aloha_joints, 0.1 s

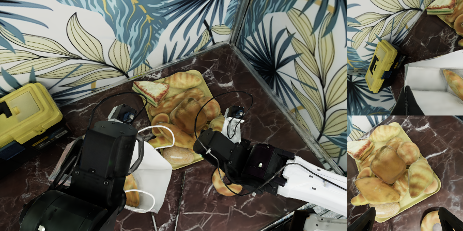R joints 34 77 59 -43 34 63, 315 -205 175, 62 -24 -75, -55 -81 -20, 86. L joints -44 100 114 -67 -36 19, 372 88 337, 76 8 -65, -48 -60 -64, 2. Camera 159 1 774, 41 -19 -89, -43 -90 -1
[-0.775, 1.739, 1.994, -1.173, -0.630, 0.331, 0.02, 0.587, 1.349, 1.028, -0.758, 0.589, 1.107, 0.91]

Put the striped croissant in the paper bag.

[-0.775, 1.739, 1.994, -1.173, -0.630, 0.331, 0.00, 0.462, 1.514, 0.953, -0.520, 0.651, 1.066, 0.90]
